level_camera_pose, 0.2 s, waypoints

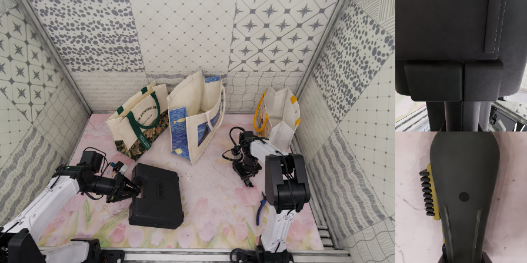R 206 868 440, 0 100 -2, 91 1 41, 26. L -233 728 312, 82 57 5, 54 -80 25, 19. Camera 885, -1 77 63, 100 1 0
R552717360500600498591501541026 L442682328582557505554420525019

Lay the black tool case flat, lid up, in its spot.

R552717360500600497591501541000 L448679334592538498538408501000
